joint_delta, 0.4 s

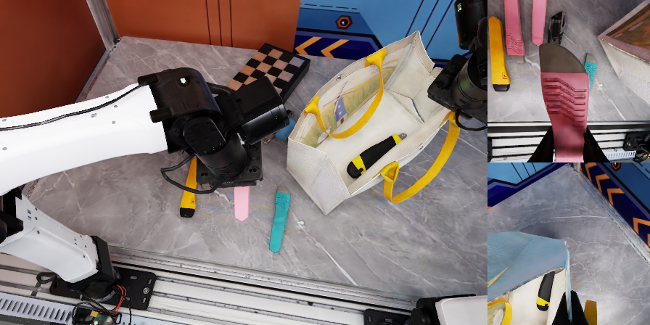R joints 14 82 91 -71 24 42, 332 -298 281, 54 -31 -79, -55 -83 -5, 4. L joints -58 84 80 -70 -8 -66, 179 56 190, 27 -16 -95, 12 -97 20, 29. Camera -120 3 687, 55 9 -83, 16 -99 0

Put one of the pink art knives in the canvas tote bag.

R500500500500500500496 L514564757454480657471
